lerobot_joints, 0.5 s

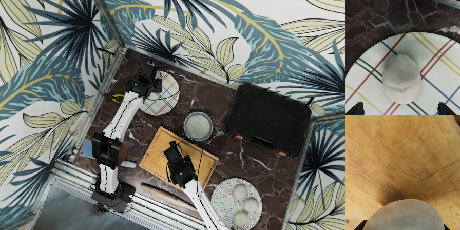R joints 56 129 110 -70 2 12, 246 61 59, 0 1 -100, 70 -72 0, 62. L joints 4 133 115 -47 -7 -15, 551 362 73, 40 14 -91, 34 -94 0, 79. Camera 331 141 909, 14 6 -99, 42 -91 0
{"right_j1.pos": 56.0, "right_j2.pos": 128.8, "right_j3.pos": 109.9, "right_j4.pos": -70.4, "right_j5.pos": 1.7, "right_j6.pos": 11.6, "right_grip.pos": 68, "left_j1.pos": 3.7, "left_j2.pos": 133.1, "left_j3.pos": 114.9, "left_j4.pos": -46.8, "left_j5.pos": -7.0, "left_j6.pos": -15.1, "left_grip.pos": 87}

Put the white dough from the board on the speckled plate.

{"right_j1.pos": 53.7, "right_j2.pos": 109.0, "right_j3.pos": 87.1, "right_j4.pos": -67.6, "right_j5.pos": 1.6, "right_j6.pos": 10.5, "right_grip.pos": 56, "left_j1.pos": 3.7, "left_j2.pos": 133.1, "left_j3.pos": 114.9, "left_j4.pos": -46.8, "left_j5.pos": -6.9, "left_j6.pos": -15.1, "left_grip.pos": 88}
